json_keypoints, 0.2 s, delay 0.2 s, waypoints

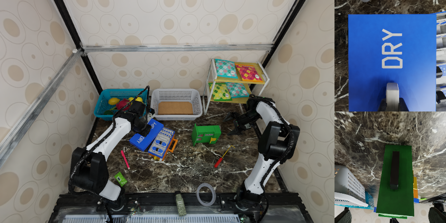R 365 -294 140, 4 60 -80, -99 -6 -10, 88. L 334 179 152, 32 -24 -92, -56 -83 2, 12. Camera -122 65 875, 64 0 -77, 0 -100 0
{"right": {"points": [359.6, -365.1, 236.6, 418.4, -290.6, 145.5, 311.2, -296.6, 135.2]}, "left": {"points": [295.9, 207.6, 261.6, 325.3, 165.7, 151.9, 343.1, 192.2, 151.2]}}

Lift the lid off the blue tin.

{"right": {"points": [359.1, -364.9, 236.7, 417.2, -290.1, 145.8, 311.1, -296.0, 135.7]}, "left": {"points": [298.1, 273.2, 260.9, 323.9, 226.2, 153.0, 338.6, 239.7, 152.5]}}
